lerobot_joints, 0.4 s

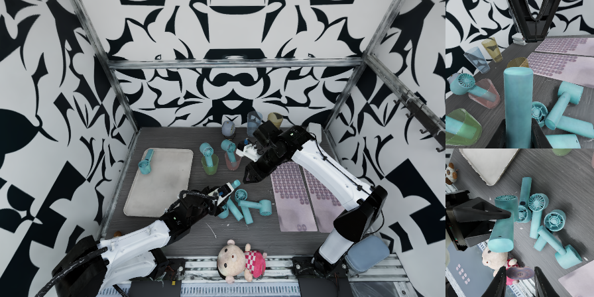R joints 38 99 105 -81 -24 0, 245 -33 251, -6 49 -87, 64 -65 -41, 27. L joints -50 59 22 22 -1 19, 234 42 183, 64 -72 -27, -76 -57 -31, 22. Camera -119 66 887, 62 -1 -78, -1 -100 0
{"right_j1.pos": 38.2, "right_j2.pos": 98.7, "right_j3.pos": 105.4, "right_j4.pos": -80.7, "right_j5.pos": -24.3, "right_j6.pos": -0.3, "right_grip.pos": 30, "left_j1.pos": -49.8, "left_j2.pos": 59.2, "left_j3.pos": 22.3, "left_j4.pos": 22.3, "left_j5.pos": -1.1, "left_j6.pos": 19.0, "left_grip.pos": 25}

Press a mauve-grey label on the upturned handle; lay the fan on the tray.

{"right_j1.pos": 40.8, "right_j2.pos": 98.9, "right_j3.pos": 105.2, "right_j4.pos": -76.6, "right_j5.pos": -25.6, "right_j6.pos": 3.1, "right_grip.pos": 23, "left_j1.pos": -49.8, "left_j2.pos": 59.2, "left_j3.pos": 22.3, "left_j4.pos": 22.3, "left_j5.pos": -1.1, "left_j6.pos": 19.0, "left_grip.pos": 12}
